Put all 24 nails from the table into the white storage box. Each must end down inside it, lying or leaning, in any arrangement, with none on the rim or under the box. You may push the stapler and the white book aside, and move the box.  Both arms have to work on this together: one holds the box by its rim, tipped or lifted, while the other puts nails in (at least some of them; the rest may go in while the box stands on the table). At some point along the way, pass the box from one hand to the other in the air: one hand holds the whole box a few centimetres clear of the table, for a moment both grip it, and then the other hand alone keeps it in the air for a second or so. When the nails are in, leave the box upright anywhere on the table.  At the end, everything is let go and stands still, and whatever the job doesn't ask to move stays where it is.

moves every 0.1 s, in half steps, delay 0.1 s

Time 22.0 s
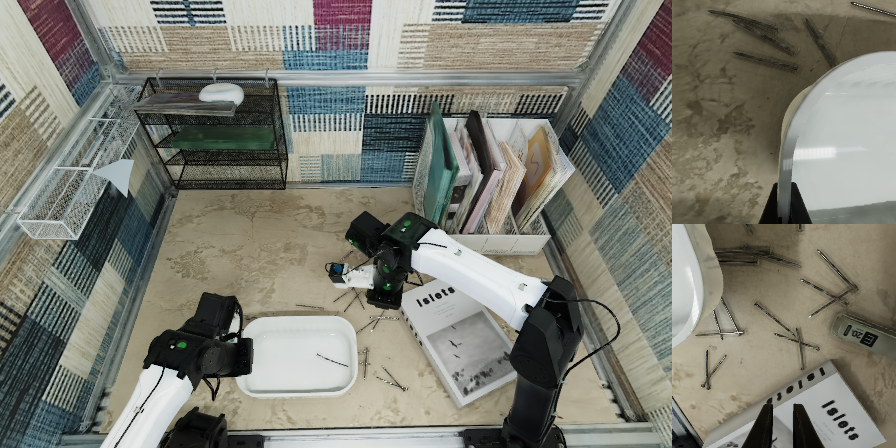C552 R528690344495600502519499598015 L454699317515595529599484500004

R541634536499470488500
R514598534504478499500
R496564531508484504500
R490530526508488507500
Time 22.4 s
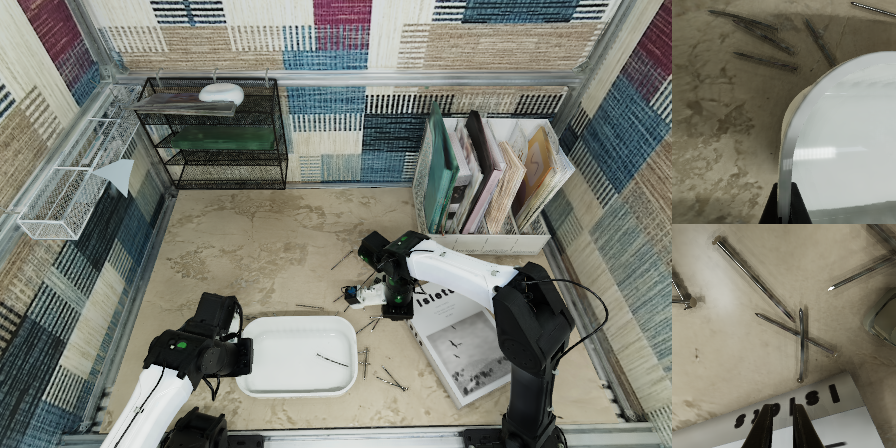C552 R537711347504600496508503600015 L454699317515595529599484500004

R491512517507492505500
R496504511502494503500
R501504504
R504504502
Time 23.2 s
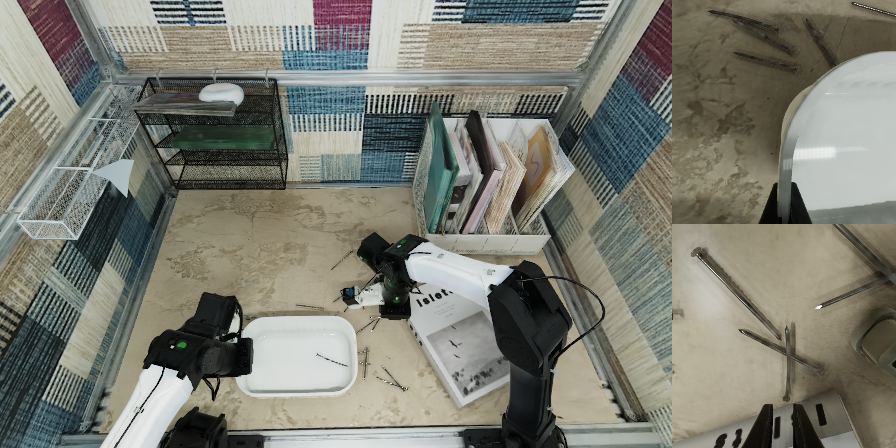C552 R535713349502600500504500600015 L454699317515595529599485500004

hold
hold
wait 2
R502520503
R507540505
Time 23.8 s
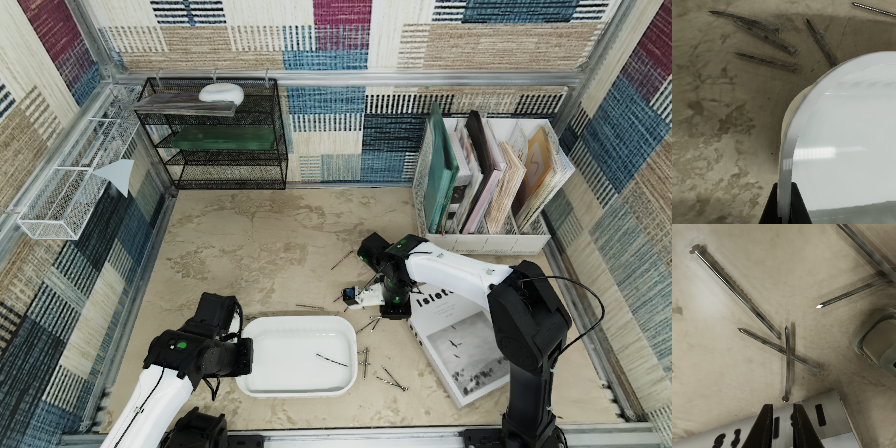C552 R536714349502600500503500600015 L454699317515595529599485500004

R505546503
R499538506
R492524506
R491518507504498505500
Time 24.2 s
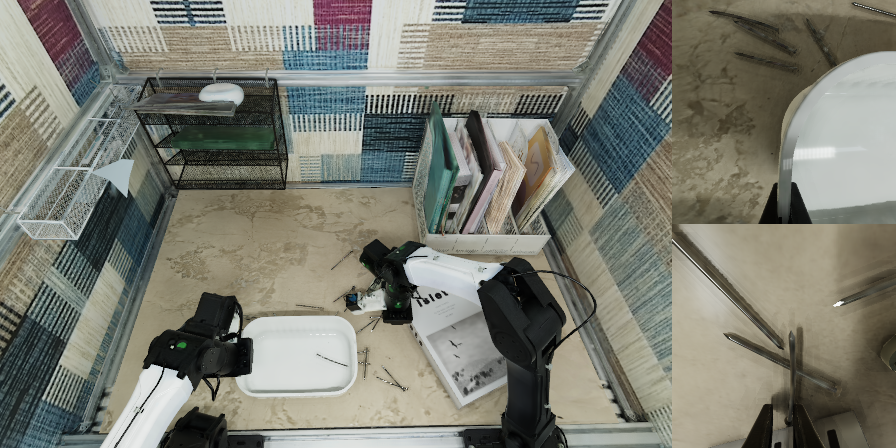C552 R538720349504600498504502600015 L454699317515595529599485500004

R492516506
R495516504
R496518501501498502484
R496518501501498502484
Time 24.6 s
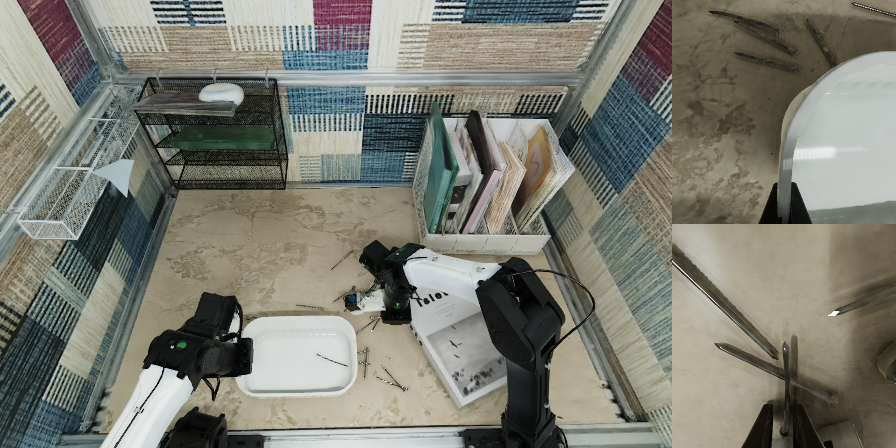C552 R537721350502600500503500600010 L454699317515595529599485500004

R496520495498498501495
R499520493
R499488493
R499456493
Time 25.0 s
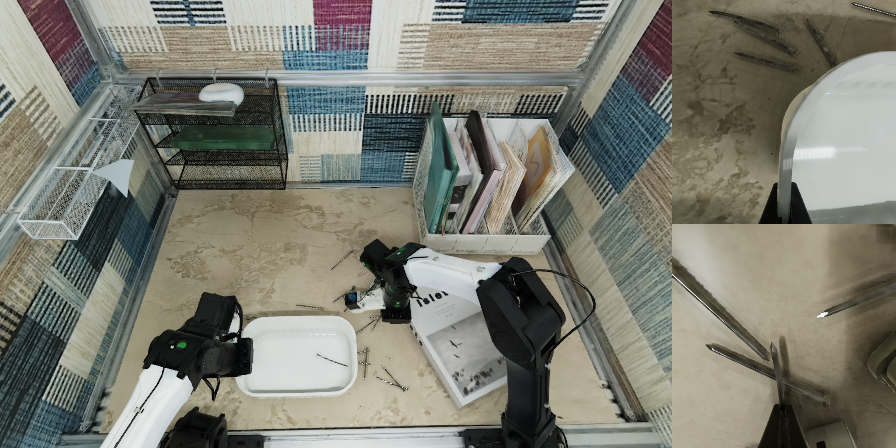C552 R537721350502600500503500600002 L454699317515595529599485500004

R499418493
R496382498
R493400501
R496436495
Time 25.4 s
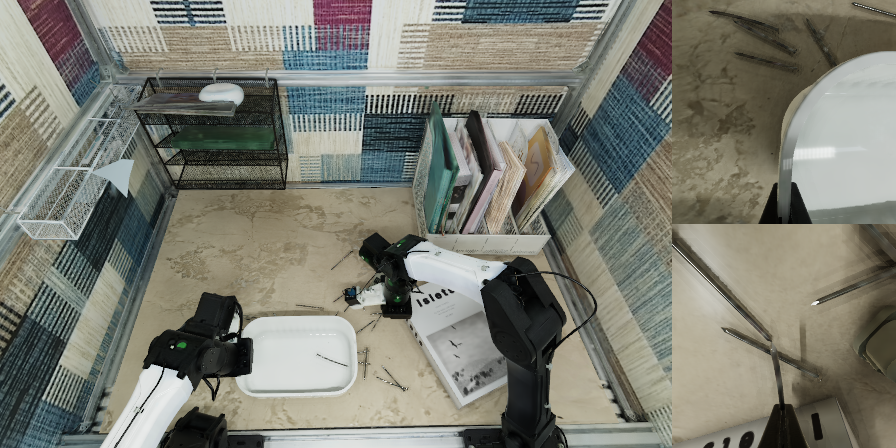C552 R536714351503600499503501600002 L454699317515595529599485500004

R503468488
R501482489
R498482491
R498482494
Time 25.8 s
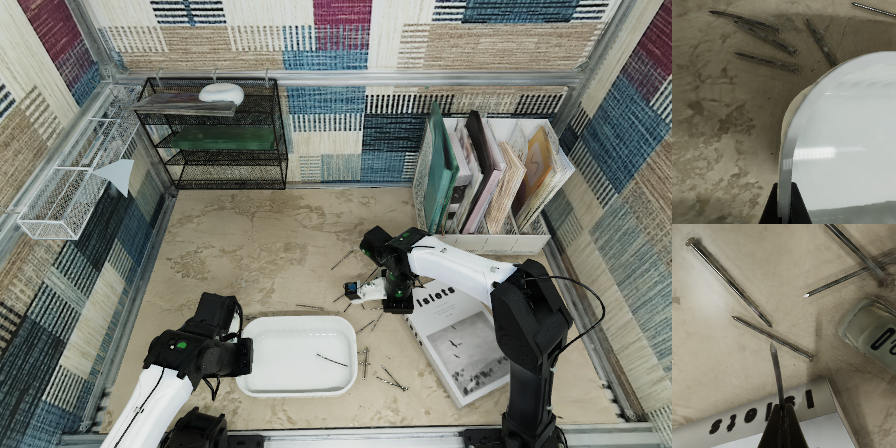C552 R537711351502600499503501600002 L454699317515595529599485500004

R498482494
R498482494
R498482494
R495482497
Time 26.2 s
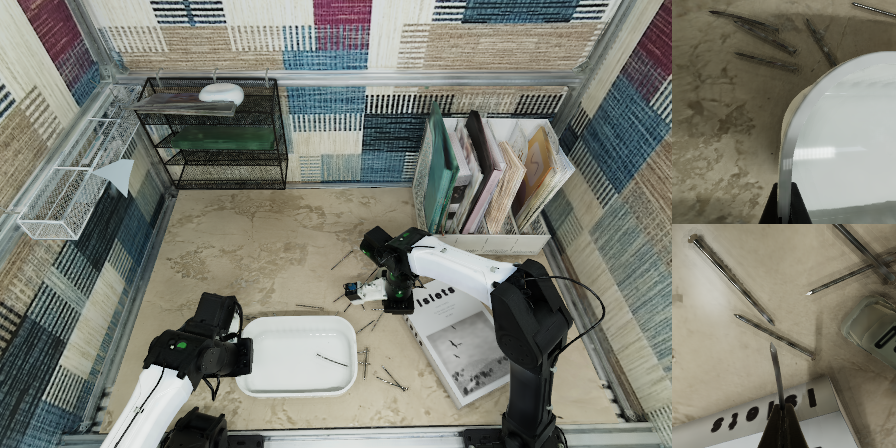C552 R537710350503600499503501600002 L454699317515595529599485500004

R494484499
R494492499
R496498501
hold
